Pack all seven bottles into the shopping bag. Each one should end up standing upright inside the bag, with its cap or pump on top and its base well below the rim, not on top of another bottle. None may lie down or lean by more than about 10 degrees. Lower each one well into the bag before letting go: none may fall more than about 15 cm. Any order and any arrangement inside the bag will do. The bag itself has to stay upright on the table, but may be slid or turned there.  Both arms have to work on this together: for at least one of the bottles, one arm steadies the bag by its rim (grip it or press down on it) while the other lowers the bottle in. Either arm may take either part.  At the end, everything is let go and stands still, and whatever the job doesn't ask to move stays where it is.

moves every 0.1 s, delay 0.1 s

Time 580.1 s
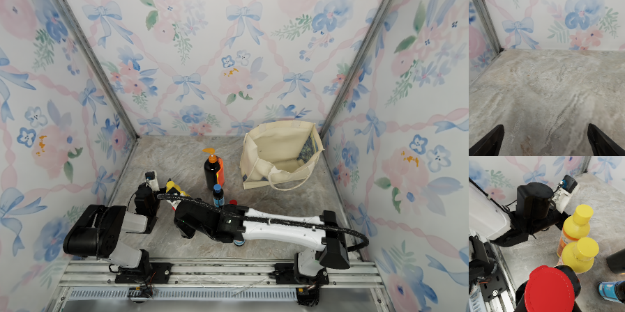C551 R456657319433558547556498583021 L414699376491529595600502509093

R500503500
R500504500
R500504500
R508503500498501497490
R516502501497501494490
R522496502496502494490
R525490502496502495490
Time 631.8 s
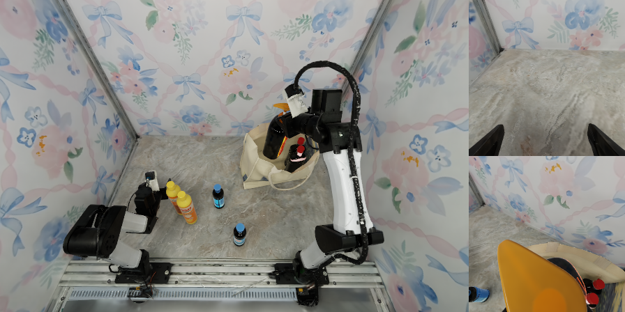C551 R544610382464548580588489546035 L414699376491529595600502509093

R490518516503486501490
R490514515504488501490
R490524515501487501490
R489530515499486501490
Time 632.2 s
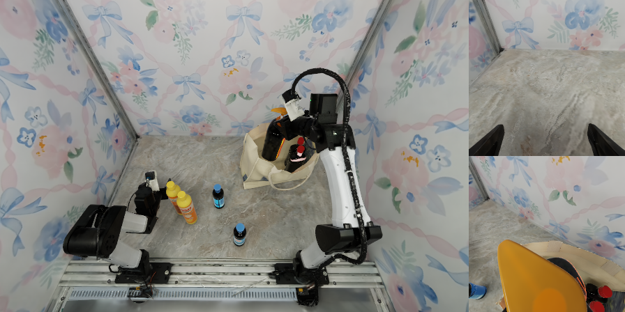C551 R543617386459549577584489553035 L414699376491529595600502509093

R489524513500487501490
R487531514498486501490
R485538516497485502490
R486535515497486502490
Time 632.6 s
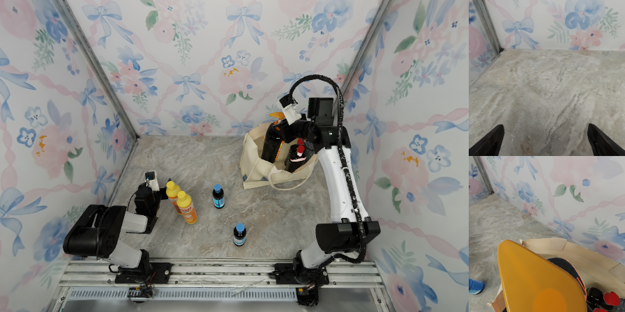C551 R543624389454550573580489559035 L414699376491529595600502509093

R486542515496487502490
R486545515495486502490
R485546514496486503490
R484547514495485503490
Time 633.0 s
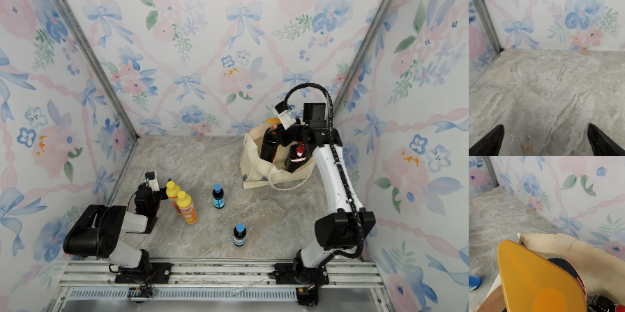C551 R541634393449553568576490565035 L414699376491529595600502509093

R483547512495485503490
R482544509495486503490
R484533504496488504490
R484529502496488504490
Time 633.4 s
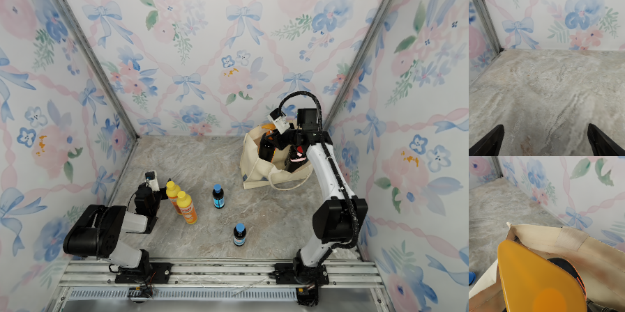C551 R540646398445555563571491570035 L414699376491529595600502509093

R484526501496488505490
R483526500496488505490
R484525498495489505490
R485526495494490505490
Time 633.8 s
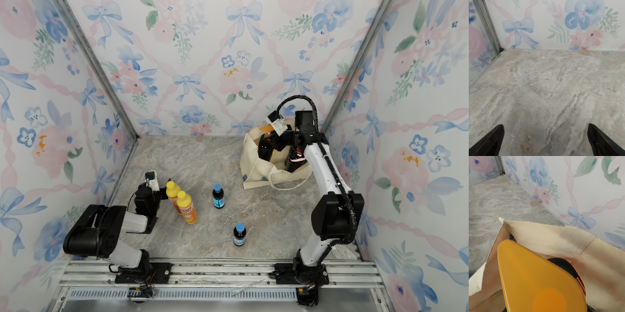C551 R539650400443555562568490572035 L414699376491529595600502509093

R486525494493491505490
R486525494493491505490
R486524494493491505490
R486525494493490505490
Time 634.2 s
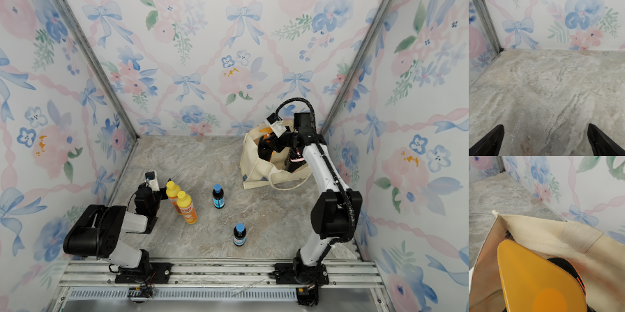C551 R539653401443555561568490573035 L414699376491529595600502509093

R486526494492491505490
R486524493492491505490
R487521492492491505490
R487518491493491505490
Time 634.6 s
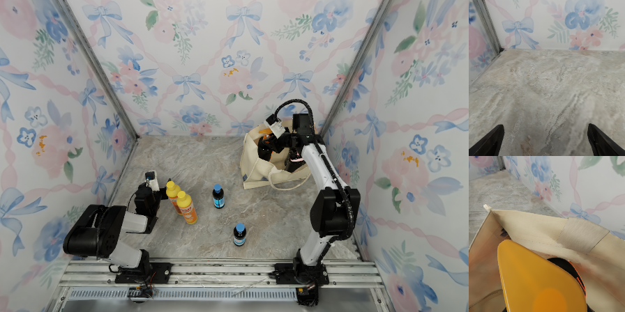C551 R538656402442556560567490574035 L414699376491529595600502509093

R487516490493492505490
R487516490493492506490
R487516490493492506490
R488515490493492505490
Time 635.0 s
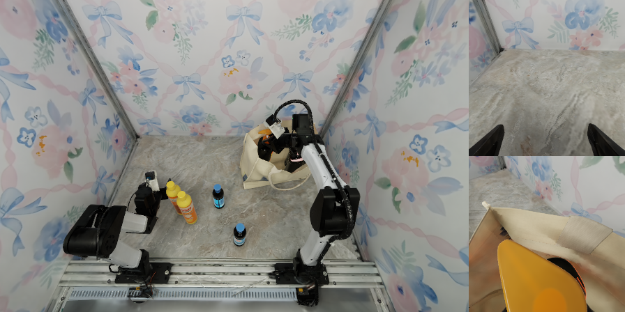C551 R538657402442556559566491575035 L414699376491529595600502509093

R490511491494494505490
R493506492495496503490
R494501492497497503490
R496499494498498502490
